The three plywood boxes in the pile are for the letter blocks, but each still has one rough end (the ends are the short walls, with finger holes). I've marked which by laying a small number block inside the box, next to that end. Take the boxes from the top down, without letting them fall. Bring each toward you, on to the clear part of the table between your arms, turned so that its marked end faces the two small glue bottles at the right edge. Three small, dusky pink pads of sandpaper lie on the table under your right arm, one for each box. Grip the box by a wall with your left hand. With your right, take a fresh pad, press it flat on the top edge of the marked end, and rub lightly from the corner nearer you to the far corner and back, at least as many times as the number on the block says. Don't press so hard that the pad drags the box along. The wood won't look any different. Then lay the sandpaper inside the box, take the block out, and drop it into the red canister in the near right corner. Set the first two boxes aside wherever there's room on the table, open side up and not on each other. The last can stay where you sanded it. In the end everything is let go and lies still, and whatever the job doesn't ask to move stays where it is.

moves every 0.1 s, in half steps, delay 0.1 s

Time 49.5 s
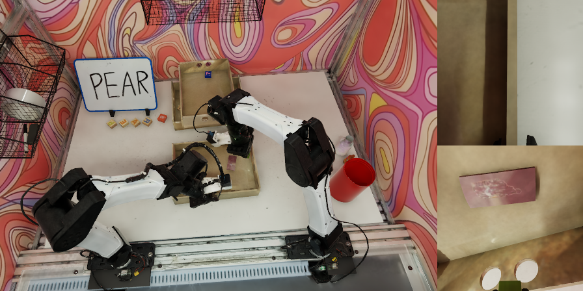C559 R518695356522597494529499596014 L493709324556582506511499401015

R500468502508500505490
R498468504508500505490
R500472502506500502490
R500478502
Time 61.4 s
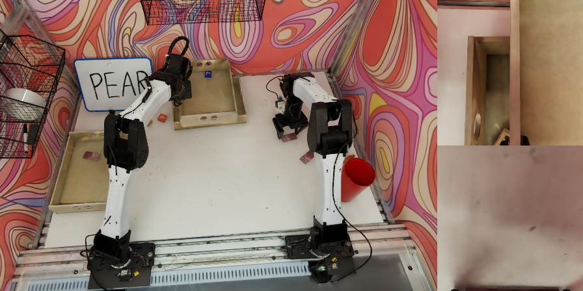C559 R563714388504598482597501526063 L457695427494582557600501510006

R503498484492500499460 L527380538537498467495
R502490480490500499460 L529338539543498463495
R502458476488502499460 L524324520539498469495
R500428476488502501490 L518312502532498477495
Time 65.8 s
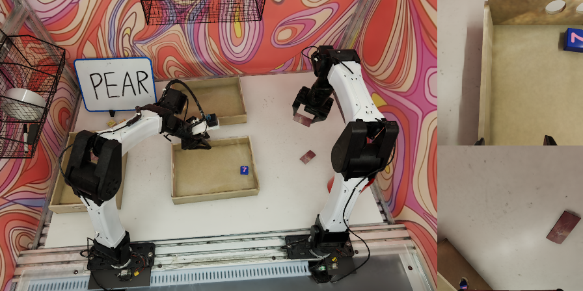C559 R566675380489599505588512455058 L486693365566575507510501401039

L471466339497500490500
L475464339497500490500
L482468352499498490500
L485474366501496492500
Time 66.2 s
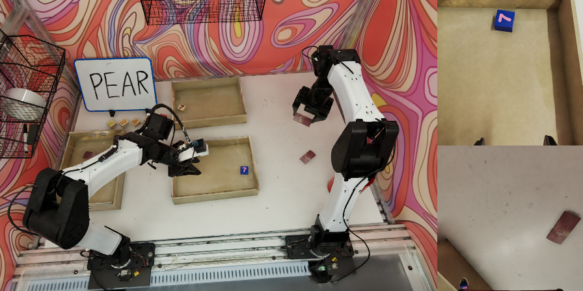C559 R566675380489599505588512455058 L479690340567574506511499401039

L504490400501496494500
L522502430500496496500
L533514463498498500500
L534520477498500502500
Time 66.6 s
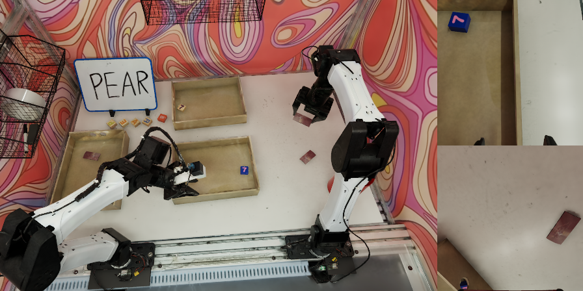C559 R566675380489599505588512455058 L479690323568573506509500400039

L523508492
L512504495
L504496496
L504496494
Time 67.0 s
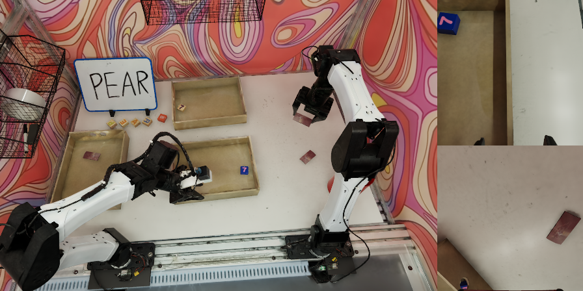C559 R566675380489599505588512455058 L482692323568574506509500400039

L503496492
L503498490
L501498490
L501496494
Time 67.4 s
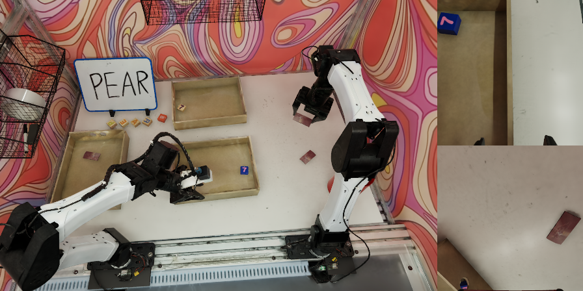C559 R566675380489599505588512455058 L483692322567574506509500400039

L500492498
L502492498
L502496498
hold
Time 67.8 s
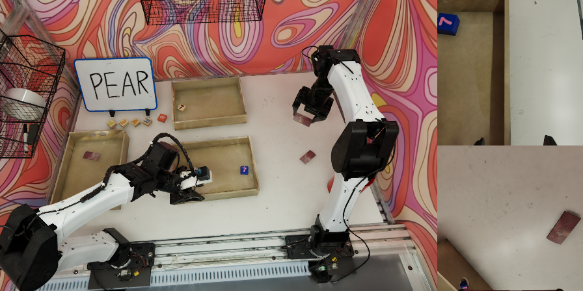C559 R566675380489599505588512455058 L483692322568573506510500400039

hold
hold
R485504487496502500490 L505512508499496506500
R468506475494504501490 L511522517501494514500
R440512451488504501490 L524540522500494522500
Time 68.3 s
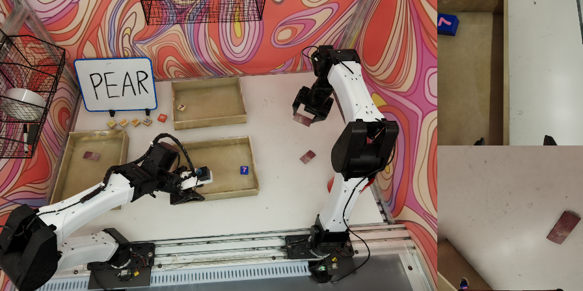C559 R565675380489599505588512455058 L483693321567574506510499400039

R416518429484502501490 L536548529502494526500
R405512418484502499490 L540542531505496516500
R405502416486504499490 L538534529507496509500
R407500418486506499490 L528530524506496502500
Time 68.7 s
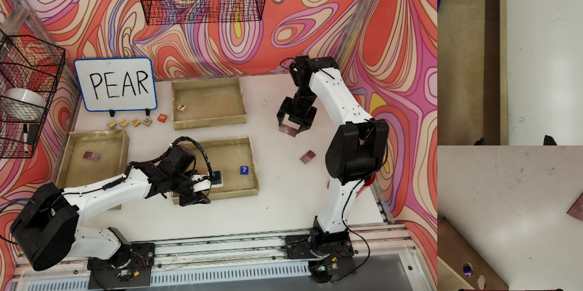C559 R552679371490599495590507457058 L487701322557582504510498400039

R409504416484508499490 L526530520506496499500
R409510412482508500490 L521530516504498498500
R411510410482506500490 L513534509502498500500
R427508410486506501490 L506530502500498502485
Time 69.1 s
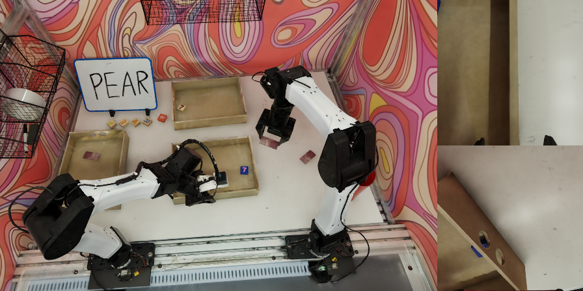C559 R536682360491599488591503459058 L491705324557582506510500401039

R441506413490506501490 L500522500498500504485
R469504413494506501490 L500514502498500502482
R487502419498506502490 L500512502498500502490
R502498432 L500510502500500502495
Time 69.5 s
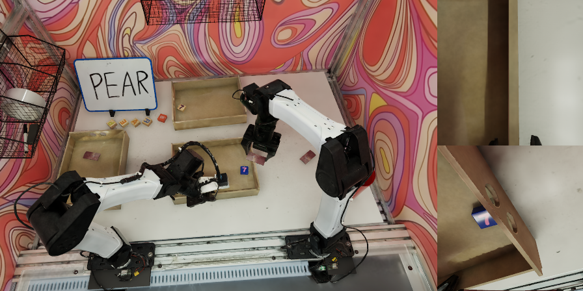C559 R526685347492598481592500460058 L491708324557582506510500401017

R507496442500504500490 L500510502
R505496464 L498510502
R504498476 L498508502
R503498484 L498506500
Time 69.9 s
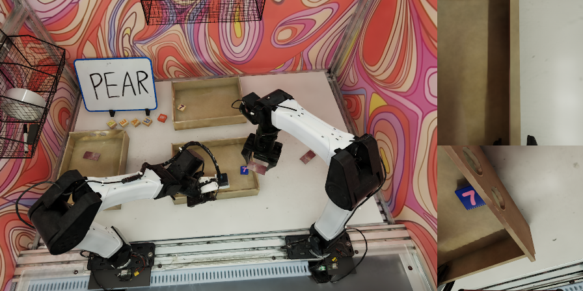C559 R526685340492598482591500460058 L491708324557582506510500401015

R505498484 L498504500
R505498484
R505496486
R503496492
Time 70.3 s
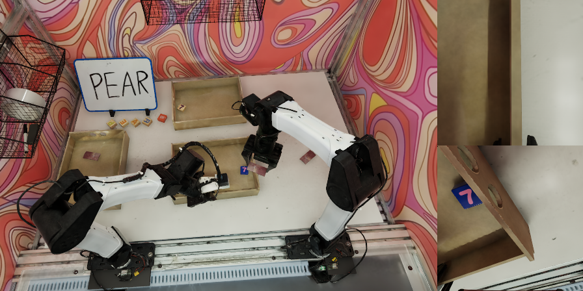C559 R526685339492598482591500459058 L491709324556582506511500401015

R502498494
R500500496
hold
hold
